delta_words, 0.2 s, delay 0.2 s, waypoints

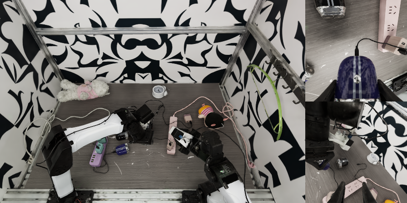R 101 645 351, -60 32 73, 55 -50 67, 28. L -32 773 366, 30 95 3, 93 -28 -22, 57. Camera 891, 0 78 63, 100 0 0

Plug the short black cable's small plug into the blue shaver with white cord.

R right 3 down 25 near 3 tipnear 5 tipright 2 open 1 L right 2 up 5 away 14 tipaway 15 cw 9 tipright 3 close 41
